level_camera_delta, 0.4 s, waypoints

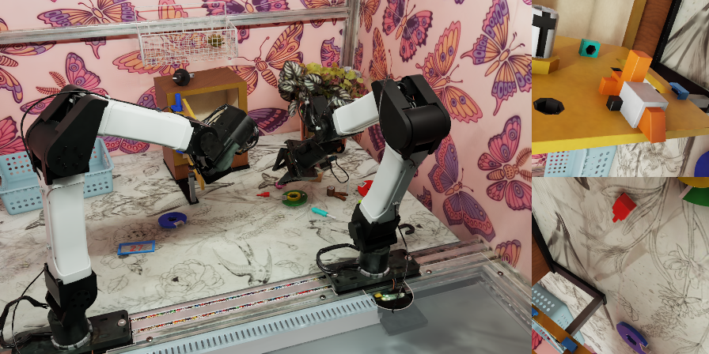R 32 607 1041, -62 72 33, 29 59 -75, 37. L -149 522 975, -30 46 83, 44 84 -31, 3. Camera 715, 0 51 86, 100 0 0

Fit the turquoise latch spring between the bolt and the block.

R545519491470531474501 L500500500500500500499
